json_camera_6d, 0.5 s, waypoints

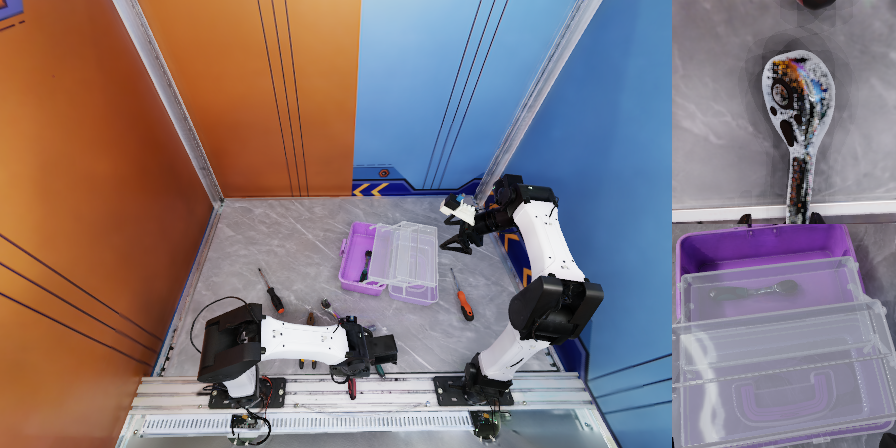R 319 29 791, -63 29 72, 37 -70 61, 93. L 35 396 765, -1 57 82, 100 6 -3, 26. Camera 873, -1 -65 -76
{"right": {"position": [0.319, 0.029, 0.791], "rotation": [-0.686, -0.647, -0.332, 0.369, -0.703, 0.608], "gripper": 0.093}, "left": {"position": [0.035, 0.396, 0.765], "rotation": [0.064, -0.819, 0.570, 0.998, 0.055, -0.032], "gripper": 0.026}}

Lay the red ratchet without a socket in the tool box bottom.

{"right": {"position": [0.319, 0.029, 0.792], "rotation": [-0.691, -0.643, -0.330, 0.369, -0.706, 0.604], "gripper": 0.093}, "left": {"position": [0.041, 0.405, 0.778], "rotation": [0.045, -0.818, 0.573, 0.999, 0.024, -0.044], "gripper": 0.027}}
